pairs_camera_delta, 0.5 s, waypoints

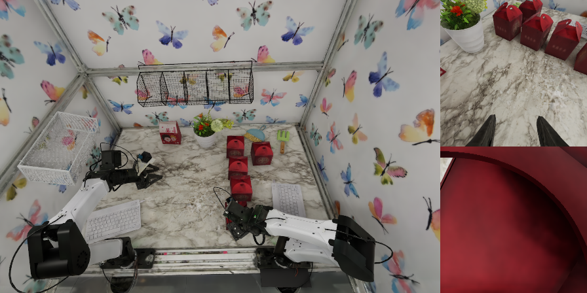R 88 324 822, -12 37 92, 83 -47 29, 84. L -268 114 833, 74 -1 67, 51 65 -56, 47. Camera 893, -3 -63 -78

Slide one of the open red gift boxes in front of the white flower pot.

R: position x=-77 y=-25 z=+15 rotation rx=+7.1 ry=+1.0 rz=+10.0 grip=-1 | L: position x=+0 y=+0 z=+0 rotation rx=-0.1 ry=+0.0 rz=+0.1 grip=-1
